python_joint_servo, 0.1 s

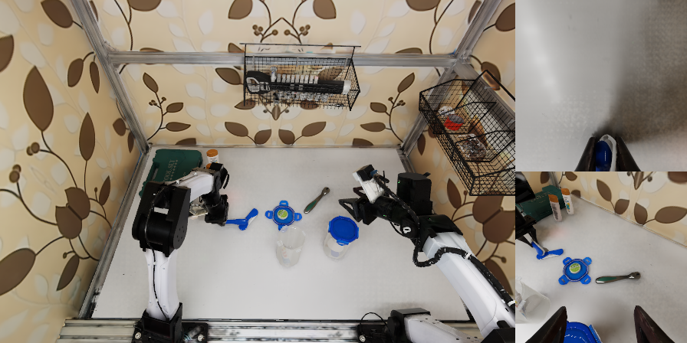R joints 5 63 48 -22 -29 -19, 321 -193 230, 66 55 -51, 63 -77 -1, 61. L joints -13 119 79 -50 7 -102, 362 196 14, -2 -14 -99, 100 -3 -1, 19. Camera -134 67 885, 64 1 -77, 1 -100 0
right.servo_j([0.088, 1.101, 0.838, -0.379, -0.498, -0.337])
right.gripper.move(0.061)
left.servo_j([-0.232, 2.074, 1.383, -0.879, 0.126, -1.778])
left.gripper.move(0.019)

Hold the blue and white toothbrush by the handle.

right.servo_j([0.177, 1.106, 0.833, -0.310, -0.332, -0.027])
right.gripper.move(0.060)
left.servo_j([-0.233, 2.042, 1.434, -1.006, 0.131, -1.780])
left.gripper.move(0.005)
